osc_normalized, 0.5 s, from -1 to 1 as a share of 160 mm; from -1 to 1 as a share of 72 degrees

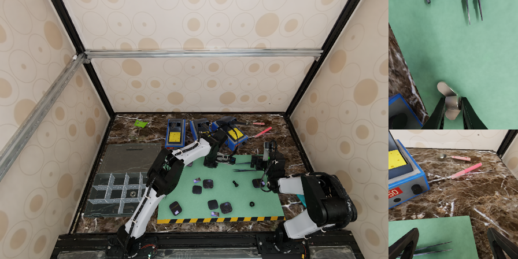R 383 -311 62, 86 -10 -50, -8 -99 6, 91. L 373 -57 19, 15 -19 -97, -95 25 -20, 22. Camera -118 64 898, 63 -2 -77, -2 -100 1

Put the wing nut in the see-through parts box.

[0.000, 0.000, 0.000, 0.000, 0.000, 0.000, -1.00, -0.071, 0.110, 0.217, 0.011, 0.006, 0.005, 1.00]
